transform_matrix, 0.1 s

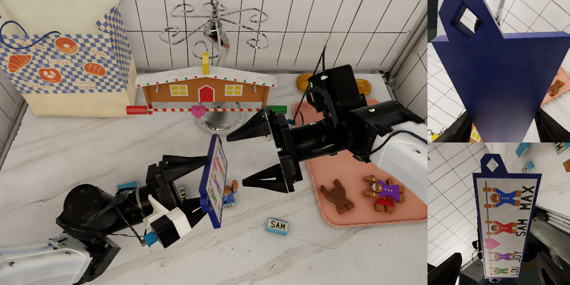R 276 -50 254, -11 94 -32, -52 -33 -79, 86. L 241 7 244, 27 -94 20, -53 -31 -79, 69. Camera 4 5 714, 56 -1 -83, -1 -100 1
right matrix: 0.846 -0.522 -0.108 0.276 -0.082 -0.328 0.941 -0.050 -0.526 -0.788 -0.320 0.254; gripper: 0.086
left matrix: -0.808 -0.526 0.265 0.241 -0.105 -0.314 -0.944 0.007 0.580 -0.790 0.199 0.244; gripper: 0.069

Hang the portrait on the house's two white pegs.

right matrix: 0.845 -0.525 -0.101 0.273 -0.102 -0.344 0.933 -0.035 -0.525 -0.778 -0.345 0.241; gripper: 0.088
left gripper: 0.029
